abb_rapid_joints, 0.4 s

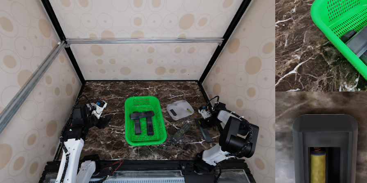R joints -28 90 48 -37 -8 -37, 266 -419 35, 23 4 -97, 17 -99 0, 7. L joints 7 45 44 -41 32 27, 248 245 223, 68 -46 -57, -56 -83 0, 72. Camera -129 65 881, 65 -1 -76, -1 -100 1
T_ROB_R: MoveAbsJ [-28.2,90.3,48.3,-37.2,-8.4,-37.2], vmax, fine, tool0;
T_ROB_R: g_MoveTo 6.6;
T_ROB_L: MoveAbsJ [6.7,45.5,43.7,-41.2,32.0,26.8], vmax, fine, tool0;
T_ROB_L: g_MoveTo 71.9;

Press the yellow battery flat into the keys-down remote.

T_ROB_R: MoveAbsJ [-27.9,93.1,47.7,-34.6,-10.3,-36.7], vmax, fine, tool0;
T_ROB_R: g_MoveTo 5.9;
T_ROB_L: g_MoveTo 72.7;
